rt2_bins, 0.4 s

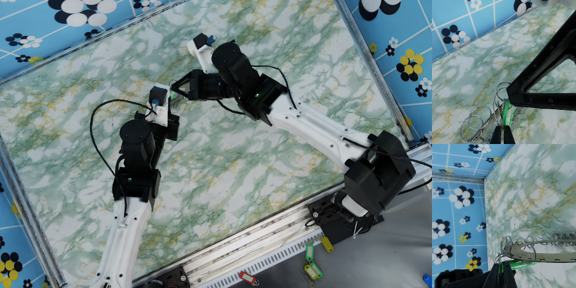R 474 -7 160, 44 79 -43, -5 -46 -89, 3. L 458 31 140, 68 -52 -52, -64 -77 -6, 2. Camera 281 -23 815, 4 -2 -100, -42 -91 0

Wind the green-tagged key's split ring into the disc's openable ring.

0 129 128 126 145 170 126 255 129 128 126 112 91 133 255
